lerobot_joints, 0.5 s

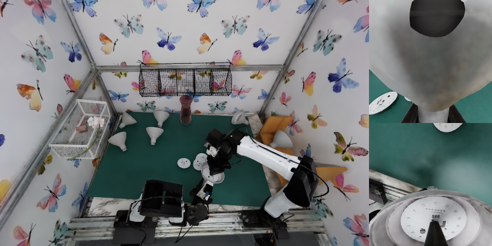R joints 45 93 78 -73 -20 36, 167 -55 164, -21 29 -93, 13 -94 -32, 0. L joints -92 114 26 75 -68 1, 149 -32 102, 91 -40 -8, -41 -88 -23, 33. Camera -149 81 885, 66 0 -75, 0 -100 1
{"right_j1.pos": 45.2, "right_j2.pos": 92.5, "right_j3.pos": 78.2, "right_j4.pos": -72.8, "right_j5.pos": -20.3, "right_j6.pos": 35.8, "right_grip.pos": 0, "left_j1.pos": -91.6, "left_j2.pos": 114.4, "left_j3.pos": 26.3, "left_j4.pos": 74.5, "left_j5.pos": -67.9, "left_j6.pos": 0.7, "left_grip.pos": 36}

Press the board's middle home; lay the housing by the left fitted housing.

{"right_j1.pos": 45.7, "right_j2.pos": 94.8, "right_j3.pos": 77.4, "right_j4.pos": -73.1, "right_j5.pos": -20.6, "right_j6.pos": 35.7, "right_grip.pos": 0, "left_j1.pos": -91.5, "left_j2.pos": 112.2, "left_j3.pos": 28.1, "left_j4.pos": 78.7, "left_j5.pos": -67.8, "left_j6.pos": 0.7, "left_grip.pos": 0}
